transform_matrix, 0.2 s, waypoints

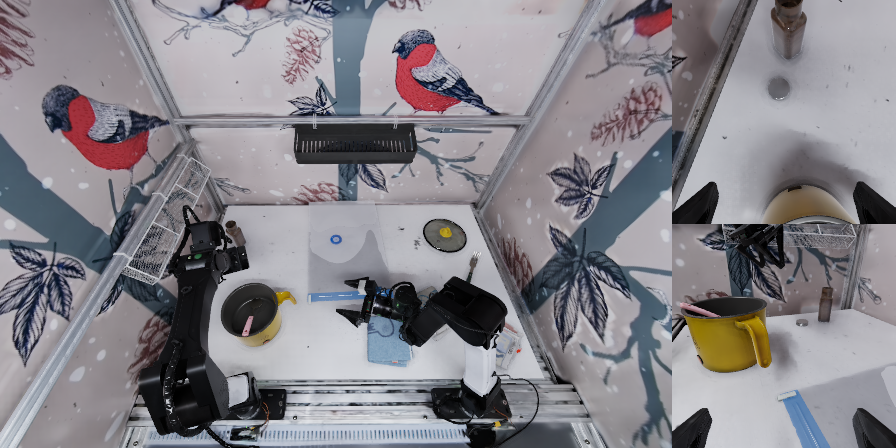R 263 37 113, 28 96 -2, 96 -28 -1, 90. L 335 390 199, 53 17 -83, 31 -95 0, 91. Camera -98 64 897, 64 0 -77, -1 -100 0
right matrix: 0.019 0.959 0.283 0.263 0.014 -0.283 0.959 0.037 1.000 -0.014 -0.019 0.113; gripper: 0.090
left matrix: 0.788 0.306 0.534 0.335 0.252 -0.952 0.173 0.390 0.561 -0.001 -0.828 0.199; gripper: 0.091

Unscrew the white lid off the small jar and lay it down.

right matrix: 0.022 0.960 0.280 0.263 0.010 -0.280 0.960 0.036 1.000 -0.019 -0.016 0.114; gripper: 0.091
left matrix: 0.740 0.444 0.505 0.245 0.366 -0.896 0.251 0.400 0.564 -0.001 -0.826 0.199
